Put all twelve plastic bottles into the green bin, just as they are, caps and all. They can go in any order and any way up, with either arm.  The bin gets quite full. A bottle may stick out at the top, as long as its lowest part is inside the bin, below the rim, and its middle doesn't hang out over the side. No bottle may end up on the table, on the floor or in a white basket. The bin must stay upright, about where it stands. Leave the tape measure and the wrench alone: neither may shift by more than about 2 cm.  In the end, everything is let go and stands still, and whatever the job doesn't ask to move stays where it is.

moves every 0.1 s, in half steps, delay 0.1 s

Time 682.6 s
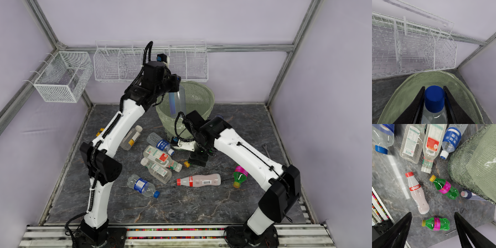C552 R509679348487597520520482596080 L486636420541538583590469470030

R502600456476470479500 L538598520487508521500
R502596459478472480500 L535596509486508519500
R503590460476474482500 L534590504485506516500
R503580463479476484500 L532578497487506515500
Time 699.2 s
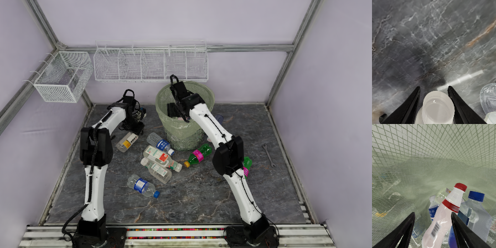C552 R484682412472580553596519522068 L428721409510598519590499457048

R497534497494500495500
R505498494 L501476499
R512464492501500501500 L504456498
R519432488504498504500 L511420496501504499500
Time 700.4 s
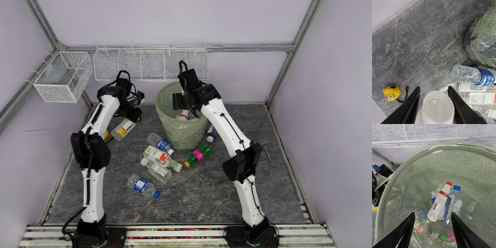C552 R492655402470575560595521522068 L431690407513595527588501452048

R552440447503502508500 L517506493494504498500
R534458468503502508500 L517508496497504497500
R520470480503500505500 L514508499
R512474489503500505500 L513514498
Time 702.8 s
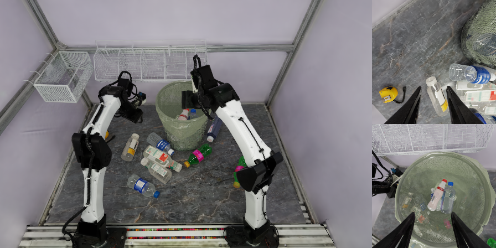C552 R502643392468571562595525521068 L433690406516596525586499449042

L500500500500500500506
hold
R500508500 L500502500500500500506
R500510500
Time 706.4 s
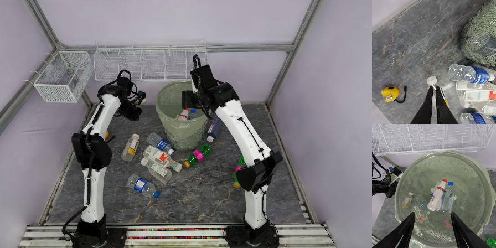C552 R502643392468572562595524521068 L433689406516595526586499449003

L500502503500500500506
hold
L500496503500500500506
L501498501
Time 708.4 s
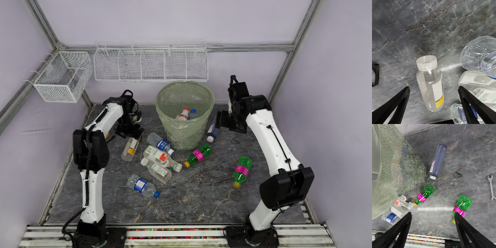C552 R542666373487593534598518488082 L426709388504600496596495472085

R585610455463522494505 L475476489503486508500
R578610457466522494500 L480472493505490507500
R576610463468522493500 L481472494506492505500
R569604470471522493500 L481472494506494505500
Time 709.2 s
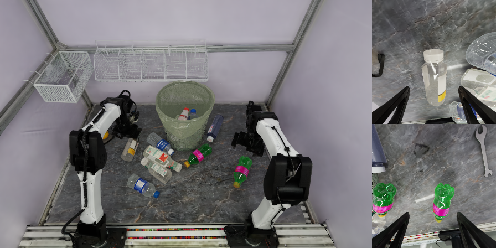C552 R565696362496600505592506460089 L423706386501600498597498477085

R538564478484514494500 L498506496
R526548480486510495500 L500506497
R516532482490506496500 L501506496
R508524485491504498500 L503506497
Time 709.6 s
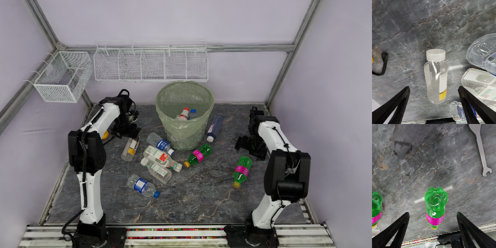C552 R570703361498600501589502455089 L423705386501600498598499478085

R505520483491502498500 L501506499
R506520481489502498500 L503506497
R504520480489502498500 L501506499
R503518481490502499500 L501506499
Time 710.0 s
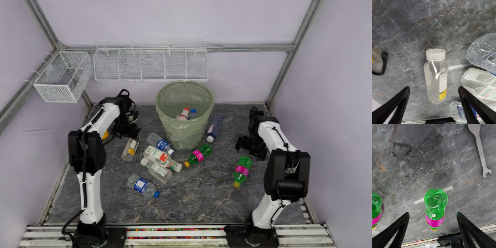C552 R570703361499600501589502455089 L423705386501600498598499478085

R503512484493502499500 L501506499
R502504491 L501506499
R501500496 L501504499
L501506499
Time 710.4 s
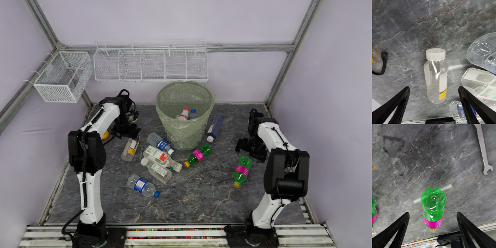C552 R571705359499600498589500454089 L423705386501600498598499478085

L500504500
L501504499
R497516497 L501520499
R494530495 L503536497500498500500
R493548493 L503552497500496500500
R492554503 L503554505504494501500
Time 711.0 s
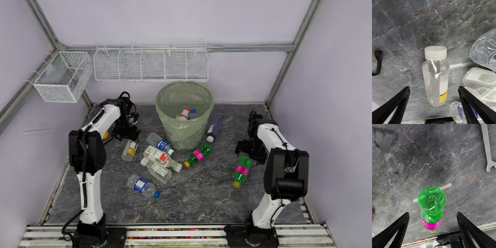C552 R571708357499600495589498454089 L422709384500600495598498478085

R494552510 L505548515508494499500
R495548517507500501500 L506544521511496499500
R496538520508500499500 L506538521508498499500
R496530520508498499500 L504532520508498499500
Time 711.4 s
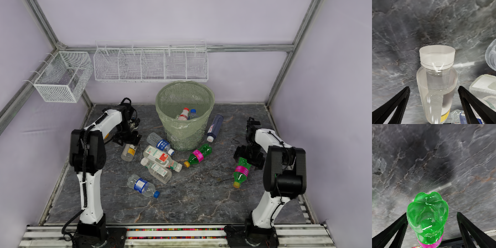C552 R571717355499600494588497453089 L422717383500600494598498480085

R494518519507498501500 L503522518507498501500
R494510516507498501500 L504514514
R495504514506498500495 L504508514506500500495
R494502510504498501495 L502506510504500501495
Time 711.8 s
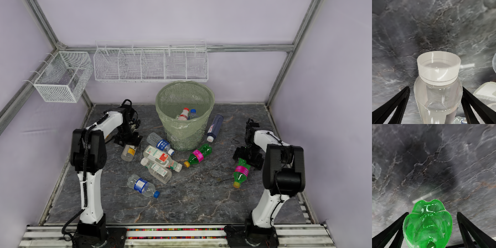C552 R571720356500600495588498452088 L423720384501600496598498481085

R495502509504498501492 L503506508503500500492
R493502507504498501492 L502506507503500500492
R495502506503498500492 L500506506501500501492
R493502505501498501492 L502504504501500501492
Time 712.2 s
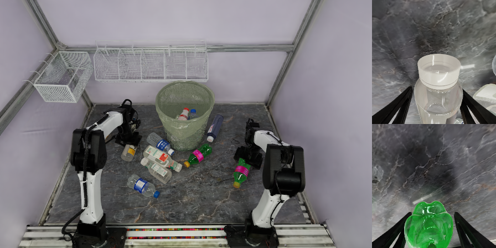C552 R571720357500600496588498453078 L423720385501600497598499481074

R495500503501498501492 L501502501501500501492
R499500501501500501492 L499500501500500500492
R499500501500500500492 L497498500500500500492
R499498499500500500492 L500496500500500500492
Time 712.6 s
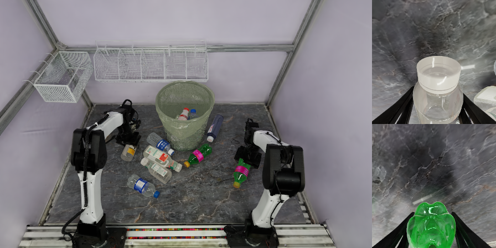C552 R570720358500600497588499453067 L423721385501600497598499481063

R499498499499500501492 L500496500500500500492
R499498499499500501492 L500496500500500500492
R495478503501498501492 L501478501500502500492
R490460505504496501495 L506460502503504500492
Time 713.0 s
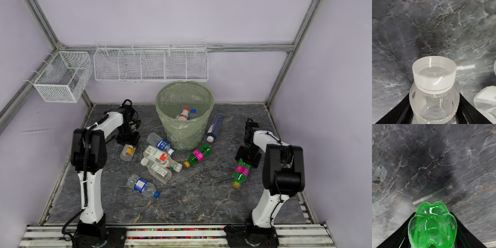C552 R570720358500600497588499453061 L423721385501600497598499481056

R477428514512492505495 L514426505507508498495
R466396523519488506506 L520400507510512498506
R462384528523488507500 L526384507514516496500
R463388523523486507500 L526378504517518496500
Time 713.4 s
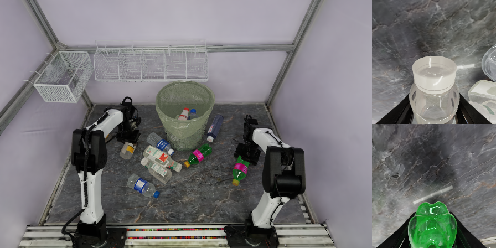C552 R567713360498600501590502456060 L424715386501600498598499479055

R476428508513490506500 L518402497514516496500
R487460497504494504500 L510430495510510498500
R496478496 L505452497507508498500
R497480497 L504462498505506497500
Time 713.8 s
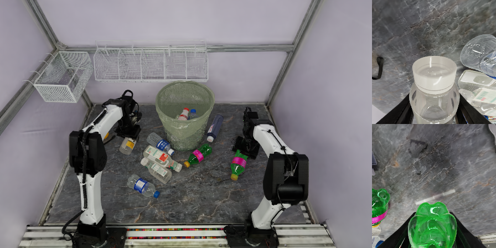C552 R563704362496600507591507460060 L426706386501600501597499475055

R497478503504496501500 L504462501508506497500
R499478504506496500500 L504464504508506497500
R498480506507498501500 L504466504508504497500
R499484504506498500500 L504472504507502498500
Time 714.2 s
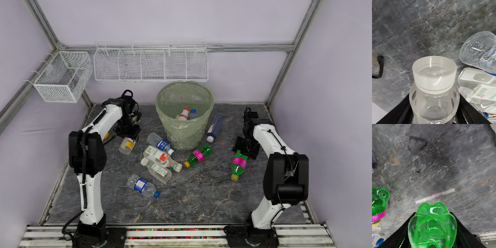C552 R563703361496600506591507460060 L426705386501600501596499473055

R500488503 L503482503
R500494503 L501494501
hold
L500506500
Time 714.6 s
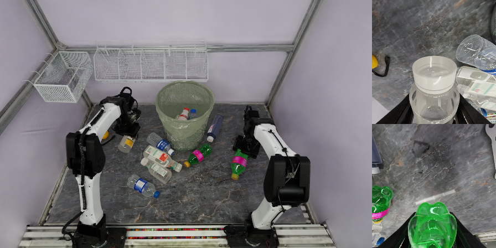C552 R563701362495600509592508461060 L426701386501600505596500472055

L500506500
L501506501
L501506501
L500506500
L500504500
L499506501
L500504500
R492484506506496502500 L506490502504504498500
R481466512511494502500 L511474502510508498500
R467436522520488504500 L521446503517516499500
R458414529526484507500 L531418504524522497500
R447392536533480508500 L539388505534528498500
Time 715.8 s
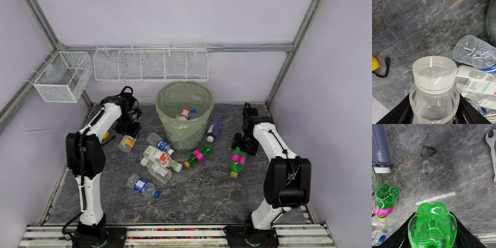C552 R560696364494599515593510466060 L429698386502600507595500468055

R441384536535476509500 L542368507541532496500
R434378535537476509500 L543356506545534497500
R433376537537476509500 L543354506545534497500
R434378538539476510500 L540366506544532499500
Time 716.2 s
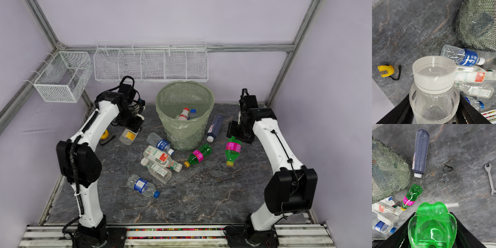C552 R552679371489594531596518478060 L435683387506597522590505456055

R433376539539476510500 L536380505540530500500
R434378541542478510500 L529406504534526501500
R430376542542480510500 L526420507531522501500
R429380547540482512500 L515444508521514500500
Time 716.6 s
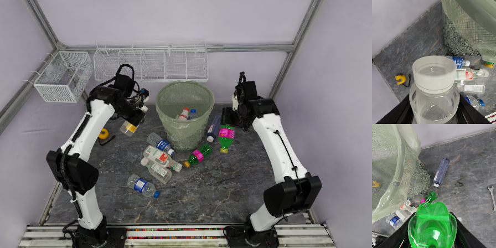C552 R540655377479583551596526498060 L442664387512591540582514444055

R427380555542484513500 L509460511517508499500
R427390564539486513500 L504472511514504499500
R425398570538486515500 L502480510511502499500
R424406574538488515500 L502480510510502498500
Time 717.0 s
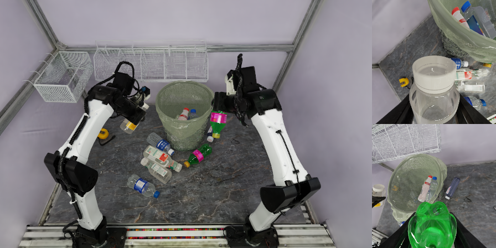C552 R528634383469569566594531513060 L443660387514589544579517441055

R424410574536490516500 L503480508510502498500
R424426577534490516500 L502482507508502499500
R424438582532490515500 L500484506507500498500
R423472587526490510500 L502490504
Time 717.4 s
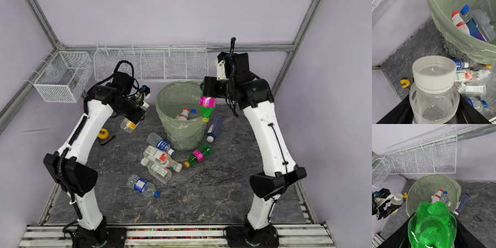C552 R517620392460555574591533525060 L443659388514588546579518441055

R420496590522488506500 L500496503
R422534585515484498500
R424558582512482492500
R426590571506478484500
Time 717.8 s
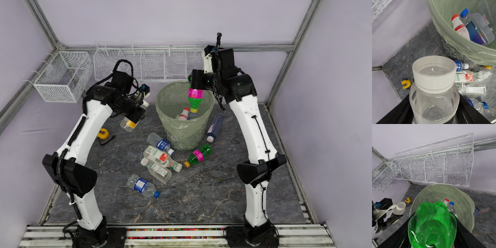C552 R506622402455549574589531533060 L443657388515587548579519441055

R426608565502474480500
R430626555496472478500
R433636548491472474500
R440630535490474478500
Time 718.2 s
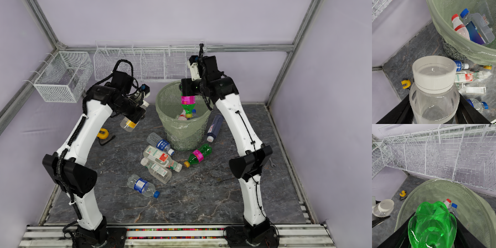C552 R496639409452558566587523543060 L443657388515587548579519441055

R446622522489476479500
R455612508488478481500
R458610505486482482500
R462610501484486485500
